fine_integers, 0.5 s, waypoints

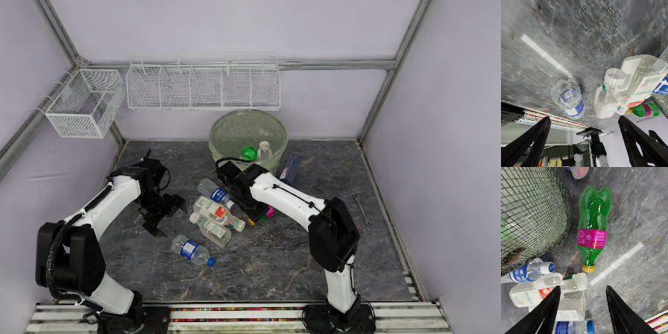R 309 -48 119, 24 -8 -97, -72 -69 -12, 64. L 262 207 117, -7 -32 -95, 79 -59 14, 89. Camera -121 -40 885, 62 0 -78, -1 -100 0
30877,-4780,11923,-28416,12320,-3990,6386,26213,20662,11672,25789,12601,-2989,8910

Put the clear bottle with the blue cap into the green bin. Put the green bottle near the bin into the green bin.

29993,-3010,8550,-29178,14114,-3480,6321,23291,22319,8365,25252,14520,-5034,9038
